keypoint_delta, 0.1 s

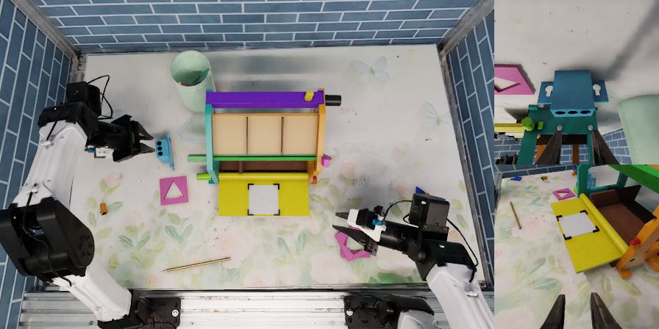R 205 755 60, -84 47 29, 33 0 95, 24. L -274 774 264, 49 86 12, -18 -3 98, 30. Camera 868, -2 97 26, 100 2 0

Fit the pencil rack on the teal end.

L501503501493499539507502460
